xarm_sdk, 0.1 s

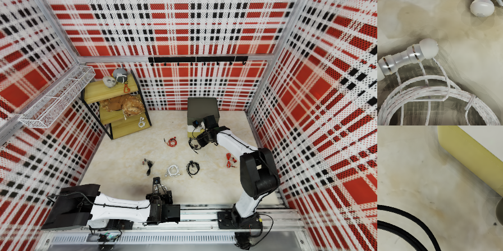R 402 -136 102, 40 34 -85, 64 -77 -1, 6. L 114 84 23, 60 9 -79, 14 -99 -1, 68. Camera -51 -69 794, 64 0 -77, -1 -100 -1
right.set_servo_cartesian([402.0, -135.9, 102.2, -179.5, -31.3, 39.3])
right.set_gripper_position(56)
left.set_servo_cartesian([114.4, 84.1, 23.2, -179.2, -37.6, 7.4])
left.set_gripper_position(665)

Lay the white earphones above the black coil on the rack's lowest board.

right.set_servo_cartesian([405.9, -144.2, 162.0, -179.6, -36.2, 34.3])
right.set_gripper_position(0)
left.set_servo_cartesian([114.3, 84.2, 23.2, -179.2, -37.6, 7.4])
left.set_gripper_position(266)
